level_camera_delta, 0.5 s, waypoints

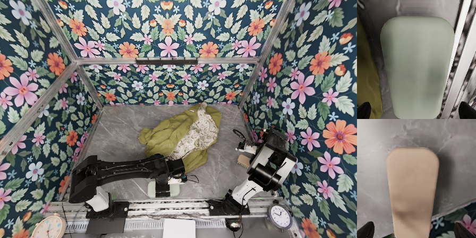R 443 796 351, 0 100 -1, 53 1 85, 89. L -73 787 215, -1 100 0, 8 0 -100, 92. Camera 857, 0 77 64, 100 0 0

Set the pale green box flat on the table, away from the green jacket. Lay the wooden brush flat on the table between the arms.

R495548493500500500499 L493557495500498499500
